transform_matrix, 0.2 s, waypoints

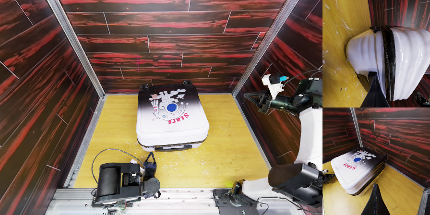R 348 -324 390, 66 68 -32, 72 -70 -1, 0. L 193 118 85, 99 -5 -10, 9 -12 99, 0. Camera -46 58 797, 63 0 -78, 0 -100 -1
right matrix: 0.230 0.718 0.657 0.348 0.218 -0.696 0.684 -0.324 0.948 -0.014 -0.316 0.390; gripper: 0.000
left matrix: 0.062 0.089 0.994 0.193 0.992 -0.117 -0.051 0.118 0.112 0.989 -0.096 0.085; gripper: 0.000

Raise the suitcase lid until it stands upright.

right matrix: 0.232 0.718 0.657 0.349 0.219 -0.696 0.684 -0.325 0.948 -0.015 -0.318 0.389
left matrix: 0.077 0.078 0.994 0.193 0.997 0.003 -0.077 0.105 -0.009 0.997 -0.077 0.101
